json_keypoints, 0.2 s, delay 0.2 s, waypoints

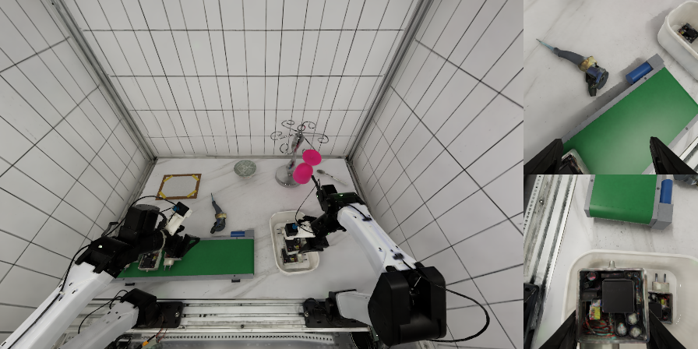R 194 -193 143, -11 53 -84, 98 17 -2, 59. L 210 186 173, 46 -44 -77, -58 -81 12, 77. Camera -54 -65 800, 65 0 -76, 0 -100 0
{"right": {"points": [207.4, -257.3, 243.7, 155.2, -199.9, 144.0, 232.8, -186.3, 142.3]}, "left": {"points": [154.4, 238.5, 265.4, 181.8, 146.4, 178.7, 238.0, 225.0, 167.4]}}

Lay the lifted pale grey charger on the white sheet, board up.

{"right": {"points": [266.3, -190.6, 242.3, 214.2, -114.2, 159.1, 278.0, -99.9, 158.0]}, "left": {"points": [179.9, 220.0, 268.7, 183.2, 109.8, 199.1, 268.2, 165.2, 189.8]}}
